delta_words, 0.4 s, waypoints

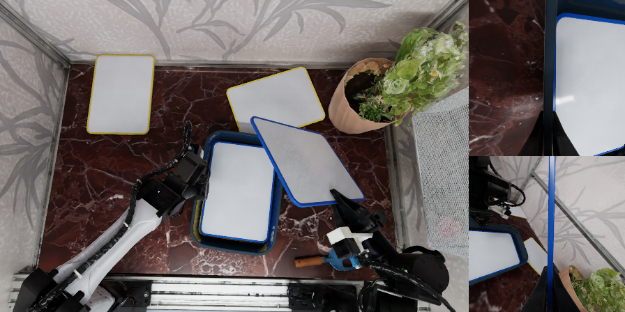R 211 537 25, -56 9 82, 57 -68 46, 5. L -100 771 78, 23 94 23, 97 -20 -16, 8. Camera 828, 0 98 20, 100 0 0

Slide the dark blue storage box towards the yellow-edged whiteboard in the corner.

R right 0 close 5 L left 46 up 8 away 67 tipaway 1 cw 25 close 5
